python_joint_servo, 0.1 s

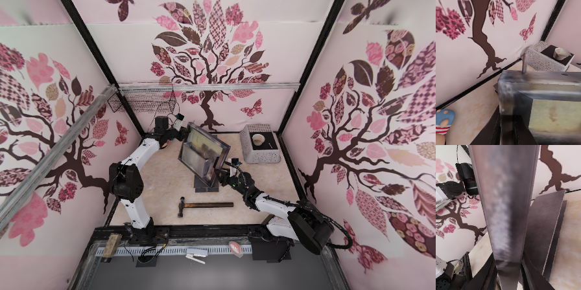R joints 39 68 20 42 -7 33, 269 -58 205, 69 72 -10, 56 -62 -56, 33. L joints -10 108 93 -17 31 13, 516 125 264, 64 -63 -45, -68 -73 5, 18. Camera -139 -58 899, 65 0 -76, -2 -100 -1
right.servo_j([0.684, 1.190, 0.348, 0.733, -0.125, 0.578])
right.gripper.move(0.033)
left.servo_j([-0.176, 1.892, 1.632, -0.289, 0.544, 0.233])
left.gripper.move(0.018)

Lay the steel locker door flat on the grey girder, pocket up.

right.servo_j([0.521, 1.228, 0.338, 0.944, -0.452, 0.760])
right.gripper.move(0.000)
left.servo_j([-0.214, 1.827, 1.705, -0.428, 0.382, 0.226])
left.gripper.move(0.000)
